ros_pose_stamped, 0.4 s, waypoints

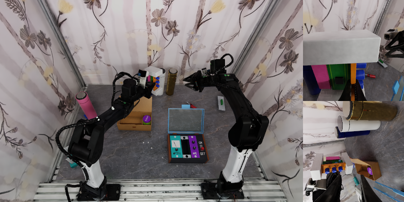R 499 -152 284, 46 72 -52, -27 -44 -85, 32. L 488 37 281, 71 -70 -12, -67 -71 20, 7. Camera -116 62 882, 62 -2 -78, -1 -100 1
right_pose: {position: {x: 0.4993, y: -0.1520, z: 0.2837}, orientation: {x: -0.838, y: 0.241, z: -0.138, w: 0.470}}
right_gripper: {position: 0.0324}
left_pose: {position: {x: 0.4884, y: 0.0366, z: 0.2810}, orientation: {x: 0.718, y: -0.214, z: 0.585, w: 0.312}}
left_gripper: {position: 0.0066}

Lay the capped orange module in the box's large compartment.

right_pose: {position: {x: 0.5105, y: -0.2678, z: 0.1905}, orientation: {x: -0.926, y: 0.200, z: -0.169, w: 0.272}}
right_gripper: {position: 0.0318}
left_pose: {position: {x: 0.4416, y: 0.0820, z: 0.2801}, orientation: {x: 0.772, y: -0.432, z: 0.410, w: 0.223}}
left_gripper: {position: 0.0000}
